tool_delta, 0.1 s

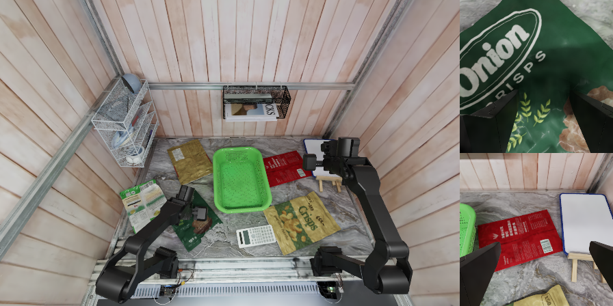R 372 606 471, 1 65 76, 100 -1 0, 86. L -187 865 345, 2 93 37, 100 1 -8, 50. Camera 896, 0 77 64, 100 0 0

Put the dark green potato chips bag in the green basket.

R500500500500500500501 L499500501500499500459
